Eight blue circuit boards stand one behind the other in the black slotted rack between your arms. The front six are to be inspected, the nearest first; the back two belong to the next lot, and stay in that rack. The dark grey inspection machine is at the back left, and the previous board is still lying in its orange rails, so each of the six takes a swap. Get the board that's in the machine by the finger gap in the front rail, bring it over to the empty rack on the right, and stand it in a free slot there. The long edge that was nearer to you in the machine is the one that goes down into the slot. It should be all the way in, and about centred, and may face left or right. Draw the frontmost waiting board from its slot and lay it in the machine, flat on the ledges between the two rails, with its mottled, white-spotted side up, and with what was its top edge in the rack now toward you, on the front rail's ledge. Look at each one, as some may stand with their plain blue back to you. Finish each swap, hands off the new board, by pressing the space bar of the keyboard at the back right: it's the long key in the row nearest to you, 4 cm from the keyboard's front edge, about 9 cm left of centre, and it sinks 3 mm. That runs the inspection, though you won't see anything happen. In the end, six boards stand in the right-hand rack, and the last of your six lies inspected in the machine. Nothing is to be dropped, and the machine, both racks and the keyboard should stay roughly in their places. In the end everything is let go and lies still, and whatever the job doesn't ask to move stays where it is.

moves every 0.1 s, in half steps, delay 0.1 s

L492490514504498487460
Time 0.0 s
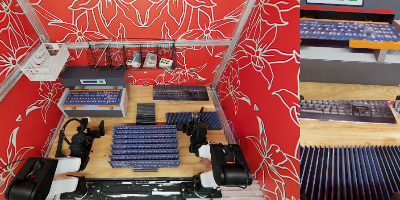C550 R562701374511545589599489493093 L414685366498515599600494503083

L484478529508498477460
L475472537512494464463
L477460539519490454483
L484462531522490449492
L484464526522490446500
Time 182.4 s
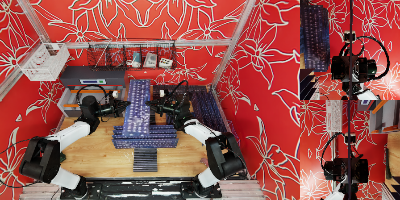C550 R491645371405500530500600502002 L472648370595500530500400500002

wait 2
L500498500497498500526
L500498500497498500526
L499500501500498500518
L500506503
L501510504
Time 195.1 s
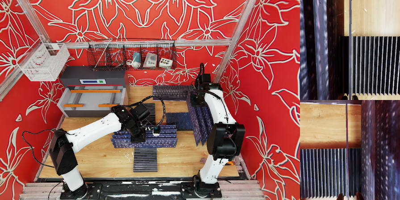C550 R563674391503592539600497499015 L489683335529596499503498400002

R445510531497506503500 L504432490497498494498
R439524541499504501500 L515424495497496489498
R451518534 L515438495497496489498
R457522539503504500500 L510444490494492483498
R460524545504506501500 L503450486493488479498
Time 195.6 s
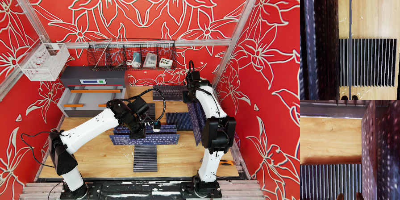C550 R553678399503591540600497500015 L490672335533594500503499400002

R456534555506504500500 L500440483491484472498
R463528542 L500442486495484473498
R464532540504504501500 L500444492495482470498
R464532543507506501500 L498452493492480468498
R459540555508506500500 L496456493491478466498
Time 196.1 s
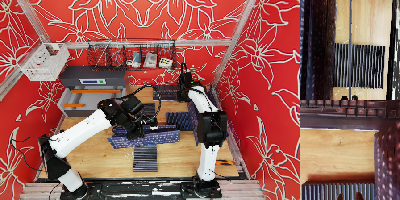C550 R547687408503590544600497499015 L489666331544590499510494401002

R464532540506504500500 L500460497494482472498
R465536539 L503454497495482468498
R468538539 L501454499494480466498
R464550546 L494456497492476465498
R468542530 L500456503495480470498
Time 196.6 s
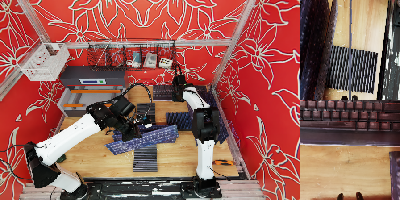C550 R541697417504588547600497499015 L485663329555584501521487403002

R468544530499504499500 L503454506498480468498
R468540539 L500454508496478466498
R466542553504504499500 L495456509495474465498
R466516556510504498500 L492448511496474463498
R466484556516502501500 L497444514499474463498
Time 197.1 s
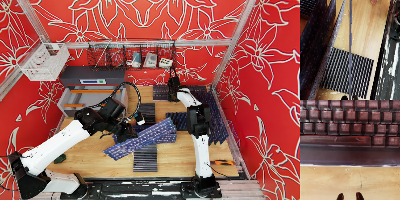C550 R536707426504587549600496499015 L481659329565576507532481407002

R466448562523502502500 L496446516499474463498
R473444551521502504500 L502452516499480469498
R481486532511504503500 L495448520498474465498
R486536512 L489442526499468460498
R489550500493502499500 L478438529499462455498
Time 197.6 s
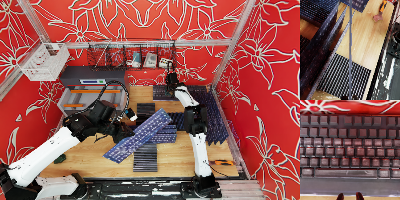C550 R533699437503579561600498498015 L477656331572567516544473415002

R489542495490502499500 L477430530500460450498
R490522490492502500500 L478426534502460449498
R490510490494502500500 L478428537500460448498
R489506492 L475430540500460448498
R489506492 L473430540502460449498
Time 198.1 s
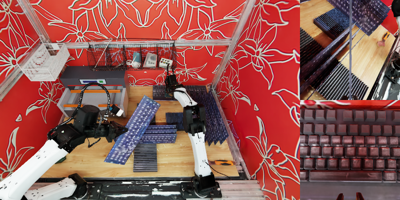C550 R533704437503580560600497498015 L469651335578551535558458430002

R491506492 L470428540503460448498
R494506492 L467426540505460449498
R498506493 L461428543505458449498
R503506494 L458430546506456450498
R503504497 L451434548506454450498
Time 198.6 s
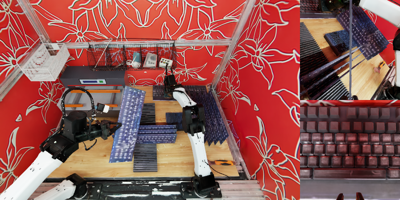C550 R531704436504581558600497497015 L462647339577535553562441448002

L449434548509454450498
L443434548509452450498
L442432546512452450498
L437434548512450450498
L433434549513450452498
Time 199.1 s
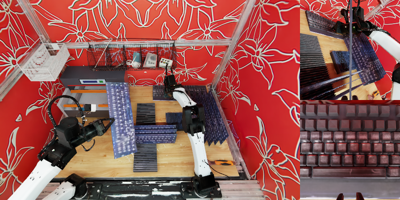C550 R531705436504581558600497497015 L452645346567522571558425468002

L430438552516450452498
L426438554517448453498
L426442554520448453498
L423442554522446451498
L421446557526446453498
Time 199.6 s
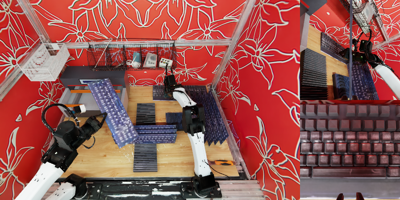C550 R531705436504581558600497497015 L440646355544511589548413487002

L416454558525444454498
L413460558526444456498
L412462554529444456498
L412466551530444457498
L412468548530444457498
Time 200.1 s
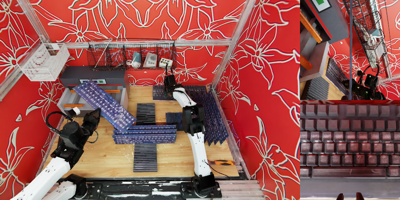C550 R531705436504581558600497497015 L428653366519506598536407499002

L413470550532444458498
L413470550532446458498
L431460534533458465498
L436458538530464468498
L440460545529468470498
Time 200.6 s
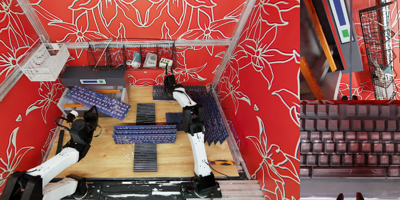C550 R531705436504581558600497497015 L416661376491504600520402506002

L440470559525470468498
L442466569525472471498
L445452575529476473498
L446448579531478474498
L457446559531482480498
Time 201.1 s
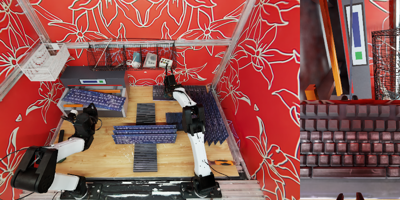C550 R531704436504581558600497497015 L408668388479508597509401510002

L459456555529484481498
L460462550528486485498
L459464555528486485498
L463464547528488488498
L475452532527490490498
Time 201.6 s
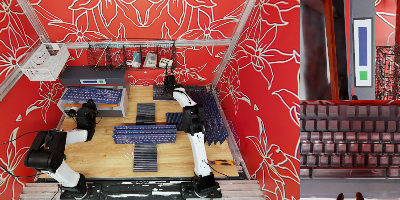C550 R531704436504581558600497497015 L402673398473508596502400509002

L482454519527492492498
L486458514525494494498
L485468513521494495498
L485474513518494495498
L485470510520494494498
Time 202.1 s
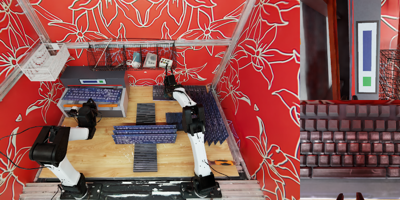C550 R531705436504581558600497497015 L401675400472508596502400509002

L486468512521494495498
L486470512521494495498
L486470509518494495498
L486464509521494495498
L486458506521494495498
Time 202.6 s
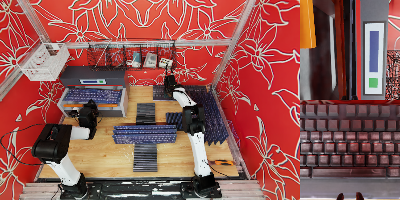C550 R531705436504581558600497497015 L401677400472508596502400509002

L486458506521494495498
L486460506520494494498
L486460506518494495498
L486460506518494495498
L489462506517494497498
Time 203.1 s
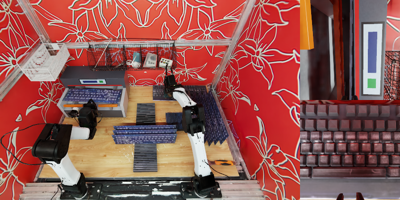C550 R531705436504581558600497497015 L400676401471506596500400506002

L492466506516496498498
L496476504511498497498
L497488503507498498498
hold
hold
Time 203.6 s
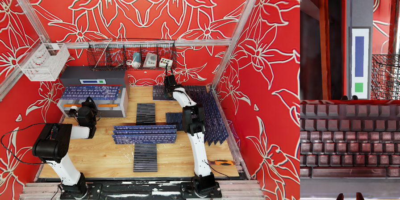C550 R531705436504581558600497497015 L399672401469499595499400499002

hold
hold
hold
R499508507500500500485 L501520496492500500498
R499516513500500500485 L501538493484500499498
R499524521501500499495 L503548489482500499498
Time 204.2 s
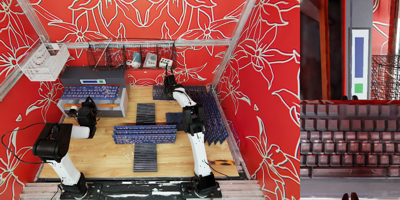C550 R531706436504582557600497497000 L399672401469500595499400500002

R498524528 L503556486482500499498
R498508526 L504550487483500500498
R498496528507500501500 L504554487483500500498
R498490528508500500500 L504554490486500500498
R496492530508500500500 L503554489486500500498
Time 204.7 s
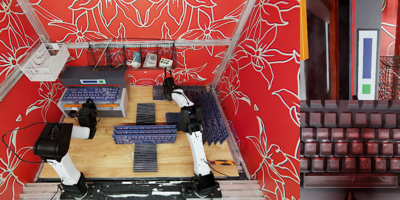C550 R531712439504582557600497497000 L399677401468504595499400504002

R498496520 L503548489489500500498
R500496514 L503532491492502500498
R500492511 L504522496497502500498
R500486511 L504524496500502500498
R500486511 L506530494504502501498
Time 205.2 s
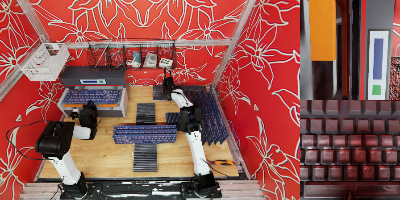C550 R530713441504582558600497497000 L399681401468506595498400506002

R500486508 L506532494506502500498
R500490506 L505528491
R501496501 L505524489
L505522489493502502498
L505522489493502502498
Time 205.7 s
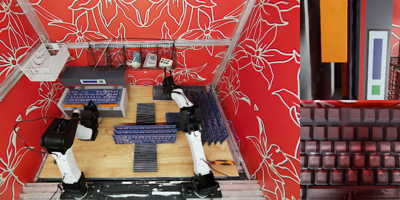C550 R530711442504580559600497497000 L399682402468501595498400501002

L505522489493502502498
L505522489493502502498
L505522491493502502498
L503520494493502502498
L501516499493500502498
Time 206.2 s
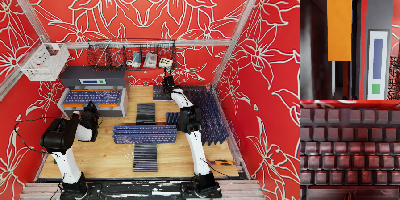C550 R530711442504580559600497497000 L399683400468502595498400501002

L503514500493500502498
L501512501494500500498
L501510501
L501512501
L501512501
L501510501
L501510501
L501510501
L501510501
L501510501
L501510501
L501510501
L501510501
L501506501
L501504501496502501535
L501500501496502501535
L500488489503500500523
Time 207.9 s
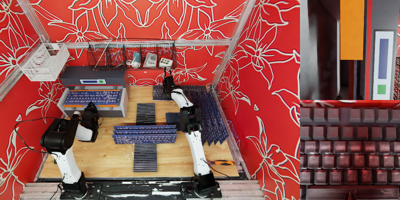C550 R530711442504581559600497497000 L399687400468508594498400508035

L500462477516500501500
L499456463520500500500
L499454449523502500500
R504508501 L497460445521502501500
R507516501 L495466445521502501500
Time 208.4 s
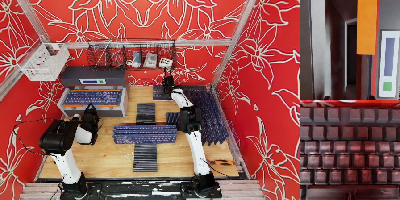C550 R530711442504581559600497497000 L399688394468508595499400508037

R506520500 L494464461518502501500
R507524498 L495450479524500501500
R506526497 L498434493527500501500
R506520500 L499432496528500499500
R504514501 L496436496527500501500
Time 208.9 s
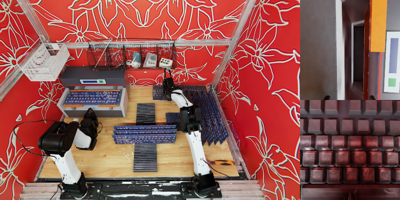C550 R531715441505581558600496497000 L399691390468510594499401511037

R504514501 L497436494527500501500
R506518500 L497440494525500499500
R506522500 L499450496520500500500
R506504500 L499468513514500500500
R504486501 L501486528506502500500
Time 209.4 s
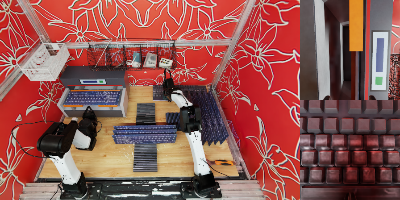C550 R531715441504581559600496497000 L399684390469501595499400501037

R506466494 L501496542
R505448489 L501504551
R504448490 L498520540
R504438482 L495530534492500500500
R502428474506500503500 L495528531492498500500
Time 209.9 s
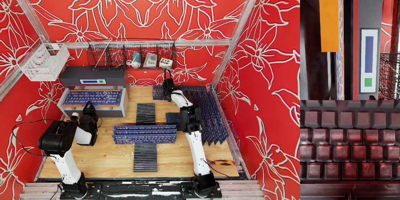C550 R531715439505582556600496498000 L400680396470497595499400497037

R501424470506500503500 L495524534494498500500
R500424477509500503500 L496522530
R498432484510500504500 L495524520494498500500
R500444483510502504500 L495526514492498500500
R498450484510502504500 L493526510492498500500
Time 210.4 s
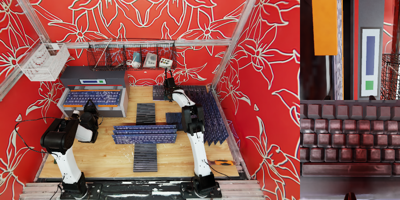C550 R532711434505583555600495498000 L400680400469497595499400496037

R498448487511502503500 L493524510492498500500
R496440490513502504500 L495522509494498500500
R494438497514502503500 L495522509494498500500
R493440502516500504500 L495520509
R490444504514500505500 L496514504
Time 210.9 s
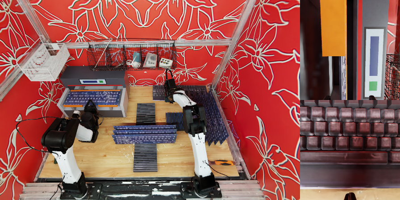C550 R533710431506584555600495497000 L399683401469499595499400499037

R492450503513500504500 L496506501
R492448503511500503500
R492448503511500503500
R492454503510500504500
R494468503509500503500
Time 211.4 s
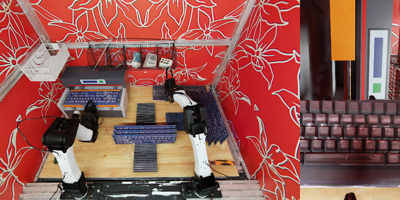C550 R532705431505581558600496498000 L399683401469500595499400499037

R499488501
R499508499
R500514497
R500512497
R501512499
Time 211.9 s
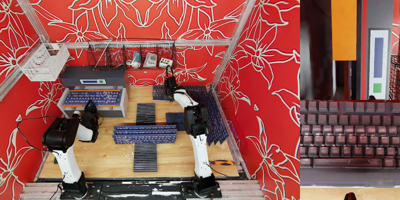C550 R532703432504580560600497497000 L399683401469500595499400499037

R500510500
R500508500
R500508500
R500508500
R500508500
R500508500
R500508500
R500508500
R500508500
R500506500
R500506500
R500506500
R500504500
hold
